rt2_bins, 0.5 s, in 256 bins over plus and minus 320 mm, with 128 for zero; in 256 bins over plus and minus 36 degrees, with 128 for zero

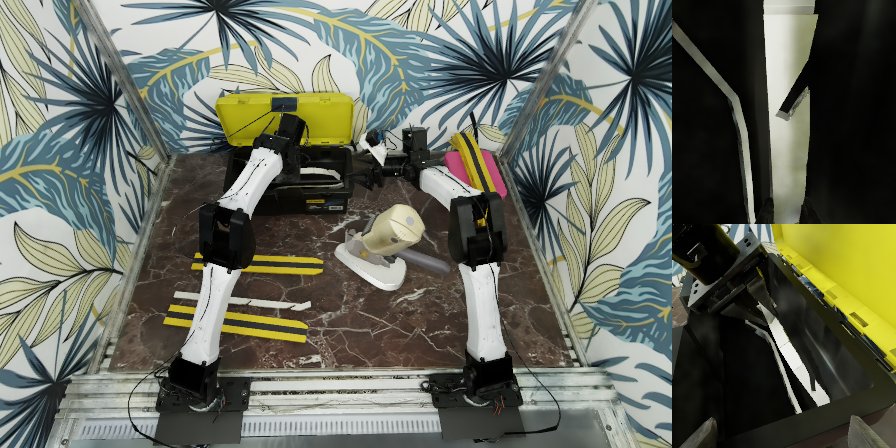R 558 -48 141, 26 92 -29, 96 -28 -4, 76. L 585 135 98, 51 0 -86, 86 1 51, 14. Camera -140 24 891, 56 -2 -83, -2 -100 1

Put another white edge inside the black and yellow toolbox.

0 128 128 128 128 128 128 32 125 129 135 131 126 130 136
